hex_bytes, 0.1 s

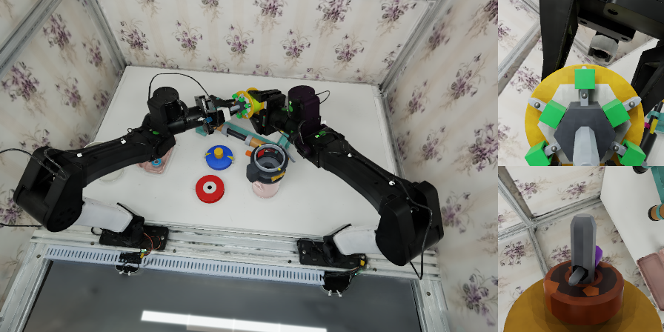R 20 562 520, -69 26 68, -4 92 -39, 60. L -37 568 515, 90 8 42, 22 75 -62, 24. Camera 839, 2 87 50, 100 -2 0

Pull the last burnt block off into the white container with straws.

8008008008008008006BA800800800800800800F9B
